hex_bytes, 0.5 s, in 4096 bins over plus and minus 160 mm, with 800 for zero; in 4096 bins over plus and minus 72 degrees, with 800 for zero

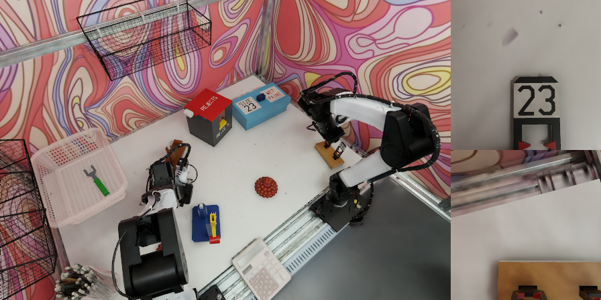R 404 699 564, 53 82 20, 36 -1 -93, 46. L -164 784 379, 10 85 52, 98 1 -21, 0. Camera 805, -1 81 58, 100 1 0

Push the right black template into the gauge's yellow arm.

8007ED8038037FF8028077F080F7EC7FC7F47FDFFF
